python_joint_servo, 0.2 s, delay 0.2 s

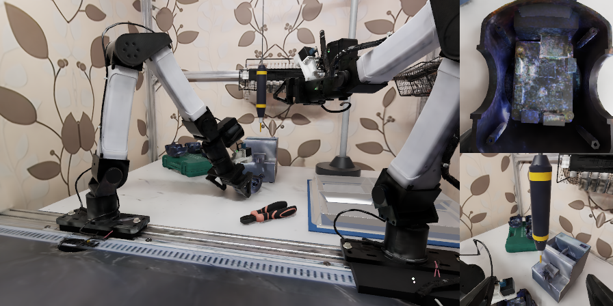R joints 25 67 44 15 -21 -2, 330 -83 303, 68 72 -12, 73 -69 -2, 85. L joints -41 101 46 -5 -7 -8, 302 67 17, 45 -26 -86, -50 -87 0, 96. Camera -508 -114 287, 96 23 -18, 24 -97 0
right.servo_j([0.439, 1.163, 0.775, 0.260, -0.366, -0.037])
right.gripper.move(0.085)
left.servo_j([-0.713, 1.763, 0.804, -0.091, -0.116, -0.146])
left.gripper.move(0.096)

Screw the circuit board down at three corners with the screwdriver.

right.servo_j([0.518, 1.355, 0.943, 0.379, -0.242, -0.004])
right.gripper.move(0.070)
left.servo_j([-0.735, 1.731, 0.555, 0.523, -0.166, -0.098])
left.gripper.move(0.097)
